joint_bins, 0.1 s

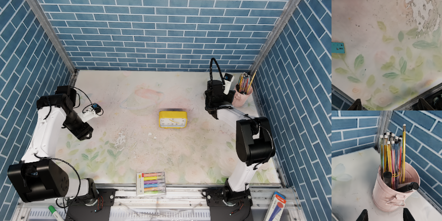R joints 10 107 65 10 52 10, 485 -356 155, 65 -69 -33, -63 -73 27, 37. L joints 10 82 75 -80 2 49, 242 338 165, 4 -3 -100, -64 -77 0, 63. Camera -98 -5 909, 52 -2 -85, 0 -100 2

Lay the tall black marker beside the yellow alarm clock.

128 128 128 128 128 128 106 128 128 128 128 128 129 178
